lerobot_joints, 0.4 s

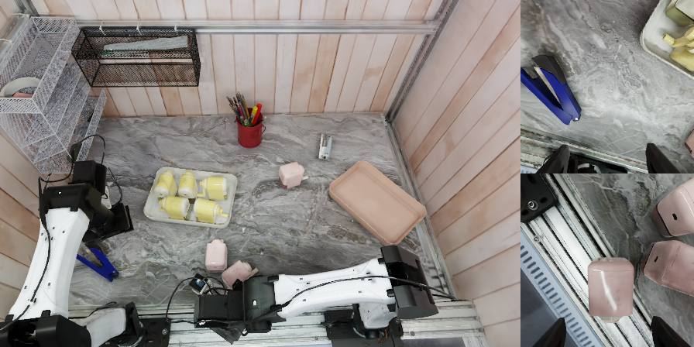R joints 92 92 72 -53 12 33, 25 45 123, 18 30 -94, 84 -55 -1, 72. L joints 5 68 65 -76 -2 -15, 217 330 168, 17 6 -98, 34 -94 0, 66. Camera -125 -12 932, 55 -3 -83, -4 -100 1
{"right_j1.pos": 91.6, "right_j2.pos": 92.3, "right_j3.pos": 72.0, "right_j4.pos": -53.2, "right_j5.pos": 11.9, "right_j6.pos": 33.2, "right_grip.pos": 77, "left_j1.pos": 4.7, "left_j2.pos": 68.0, "left_j3.pos": 64.9, "left_j4.pos": -76.1, "left_j5.pos": -2.2, "left_j6.pos": -14.6, "left_grip.pos": 70}

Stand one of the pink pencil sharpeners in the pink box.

{"right_j1.pos": 91.1, "right_j2.pos": 93.6, "right_j3.pos": 69.6, "right_j4.pos": -49.6, "right_j5.pos": 11.6, "right_j6.pos": 32.6, "right_grip.pos": 78, "left_j1.pos": 4.7, "left_j2.pos": 68.0, "left_j3.pos": 64.9, "left_j4.pos": -76.1, "left_j5.pos": -2.2, "left_j6.pos": -14.6, "left_grip.pos": 71}
